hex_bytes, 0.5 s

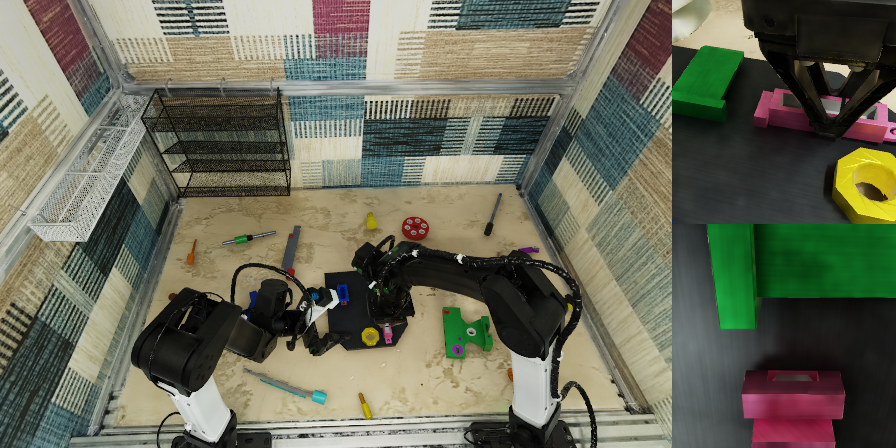R 112 839 410, -2 100 -3, 100 2 8, 19. L -3 811 405, 90 36 26, 28 -1 -96, 94. Camera 872, -1 76 65, 100 1 0

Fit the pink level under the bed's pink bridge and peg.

7FF8158067F481F80DCE5800800800800800800000
